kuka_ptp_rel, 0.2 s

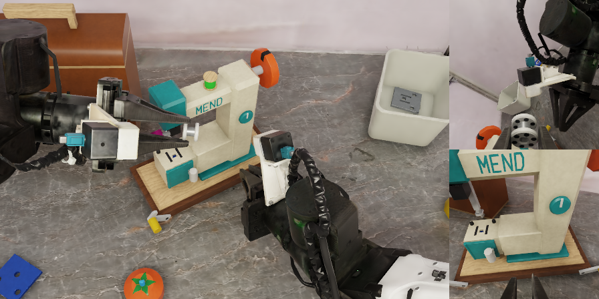R joints 44 82 27 35 17 9, 316 -64 145, 85 42 -32, 42 -90 -5, 13. L joints -20 83 57 5 69 69, 288 35 284, -1 -99 -13, -66 10 -74, 21. Camera -29 0 681, 59 -4 -81, -2 -100 4

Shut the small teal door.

R: PTP_REL {A1 -4.95, A2 -7.85, A3 -2.50, A4 -5.62, A5 -7.29, A6 -0.28}
R: GRIP(40.0)
L: PTP_REL {A1 -0.99, A2 -0.91, A3 -3.66, A4 5.36, A5 -0.38, A6 -2.54}
L: GRIP(10.8)
